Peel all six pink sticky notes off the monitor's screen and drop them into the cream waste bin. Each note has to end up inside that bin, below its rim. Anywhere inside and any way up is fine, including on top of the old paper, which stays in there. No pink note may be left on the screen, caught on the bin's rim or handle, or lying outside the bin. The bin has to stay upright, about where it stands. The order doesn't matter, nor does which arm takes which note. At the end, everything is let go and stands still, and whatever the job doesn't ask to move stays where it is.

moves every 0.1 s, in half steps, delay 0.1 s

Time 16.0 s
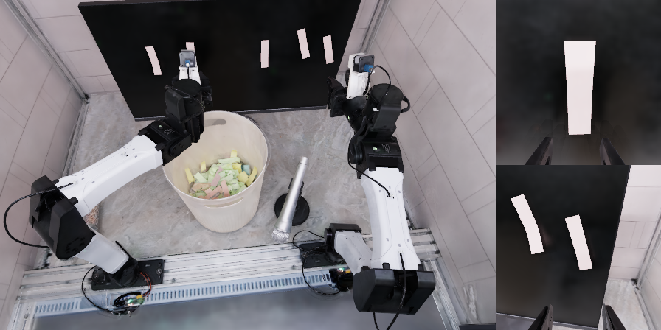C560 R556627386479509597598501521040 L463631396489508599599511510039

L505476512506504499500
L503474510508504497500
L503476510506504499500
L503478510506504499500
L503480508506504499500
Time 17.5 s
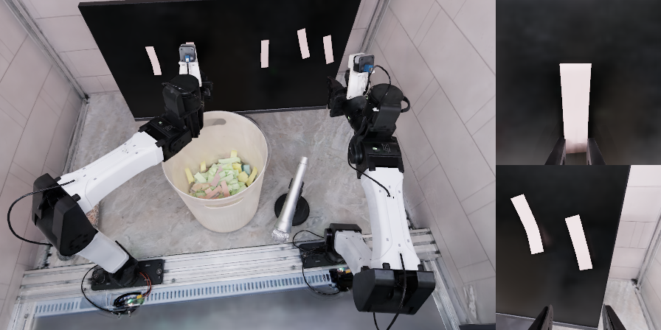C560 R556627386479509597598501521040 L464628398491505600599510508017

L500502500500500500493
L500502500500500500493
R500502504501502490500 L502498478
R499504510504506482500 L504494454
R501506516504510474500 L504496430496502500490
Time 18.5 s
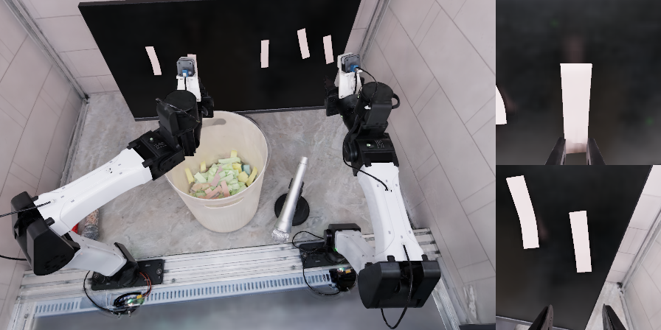C560 R555629390485510598597483516040 L467625380500507600600508499016

R505494531508510479500 L500546406476518502490
R503494534508510481500 L500548406476518502490
R501492538507508485500 L499550403476520502490
R501484538507506491500 L499550403476520502490
R503476536509506495500 L496550411476518502490
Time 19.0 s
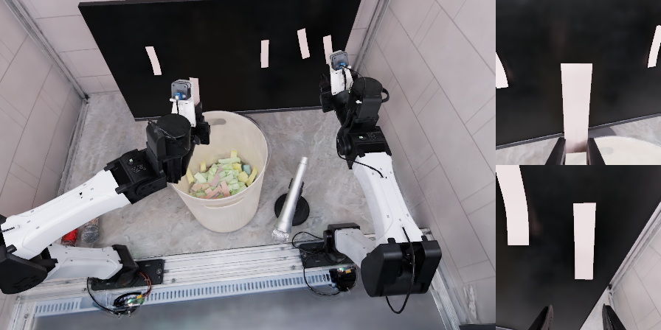C560 R555633397490512599595473513040 L469628362514517597599505485016

R502468524510504497500 L494546435480512504490
R500462518512502497500 L493546445482510504490
R499460516512502497500 L494544449484508505490
R496462518510502499500 L494540449484508505490
R498468518508502499500 L490534455486506503490
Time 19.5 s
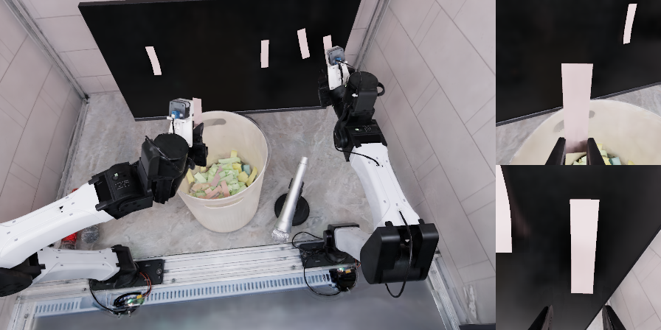C560 R555633401491511599595472512040 L472632351523525594597503475016

R497470514508502499500 L485528465490504503490
R499470510508502499500 L485524469492502503490
R499470508508502499500 L485522471492502501490
R499468510508502499500 L484522473492502503490
R499468510508502499500 L484522473492502503490
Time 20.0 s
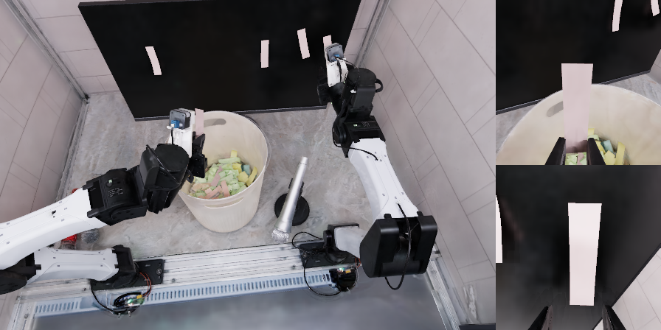C560 R555633403491511599595471512040 L472634347527529592596502472017

R499470510508502499500 L484520474494502503490
R497472506508502499500 L484516480
R498472504508500501500 L483514486
R498472502508500501500 L483514490
R498472502506500501500 L485514491
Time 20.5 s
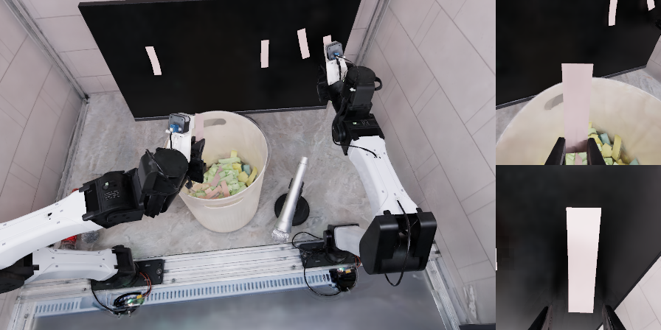C560 R555632404491510599595471511040 L472634344528531591595501470017

R498474502506500499500 L485514491
R498476502 L485514491
R498488500 L487512493
L490510497
L496506500
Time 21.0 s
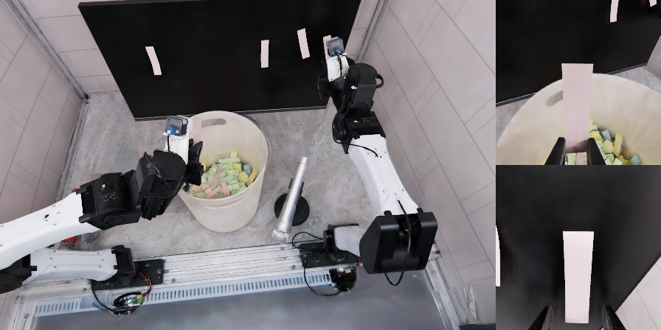C560 R554629405491508599595471511040 L470636343528532591595502470017

L498504500
hold
hold
hold
hold
R500500500500500500468 L502498500500500500524
